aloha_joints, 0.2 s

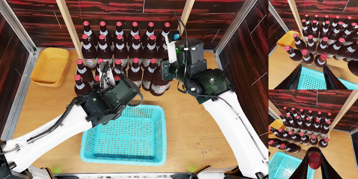R joints 24 85 97 -49 8 6, 389 -152 352, 76 20 -62, 25 -97 0, 29. L joints -53 94 89 -50 -50 -48, 340 68 280, 83 19 -53, 21 -98 -2, 56. Camera -7 -12 867, 48 -4 -88, -1 -100 3
[-0.931, 1.648, 1.548, -0.869, -0.880, -0.839, 0.59, 0.422, 1.490, 1.684, -0.856, 0.144, 0.110, 0.30]

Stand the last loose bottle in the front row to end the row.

[-0.892, 1.502, 1.432, -0.802, -0.833, -0.734, 0.60, 0.518, 1.598, 1.825, -0.908, 0.400, 0.264, 0.00]
